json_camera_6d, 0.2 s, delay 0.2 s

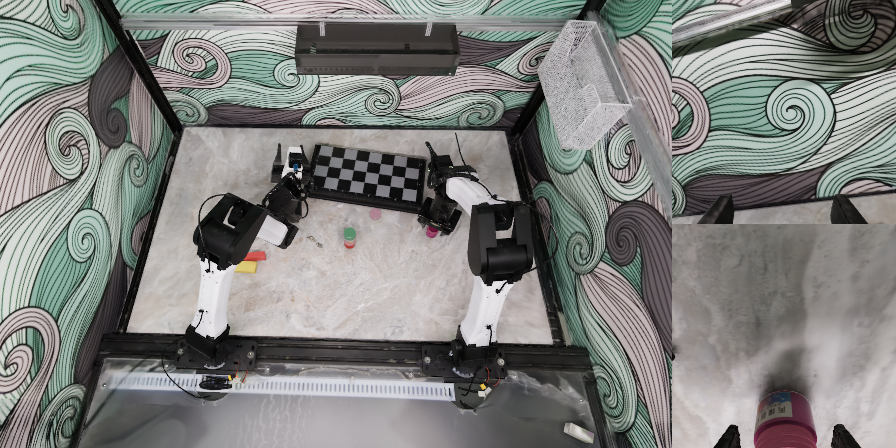R 279 13 1078, 3 48 87, 87 42 -26, 49. L -124 -203 1025, -4 -97 24, 97 2 24, 52. Camera 995, -2 -46 -89
{"right": {"position": [0.279, 0.013, 1.078], "rotation": [0.497, -0.766, 0.408, 0.867, 0.424, -0.262], "gripper": 0.049}, "left": {"position": [-0.124, -0.203, 1.025], "rotation": [0.240, -0.241, -0.940, 0.970, 0.021, 0.242], "gripper": 0.052}}

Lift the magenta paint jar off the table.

{"right": {"position": [0.279, 0.013, 1.080], "rotation": [0.497, -0.765, 0.409, 0.867, 0.423, -0.262], "gripper": 0.044}, "left": {"position": [-0.124, -0.203, 1.025], "rotation": [0.239, -0.243, -0.940, 0.970, 0.022, 0.241], "gripper": 0.052}}
